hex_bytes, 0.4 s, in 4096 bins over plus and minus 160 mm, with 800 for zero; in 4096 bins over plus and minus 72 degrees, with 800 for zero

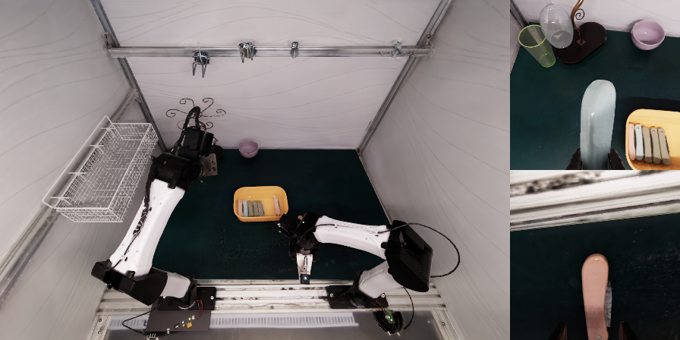R 185 826 252, 8 99 -7, -99 9 14, 37. L -171 517 460, -9 69 72, 99 0 13, 18. Camera 879, 0 77 64, 100 0 0

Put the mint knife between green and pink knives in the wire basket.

80080080080080080099AA504736057D4920820D8E
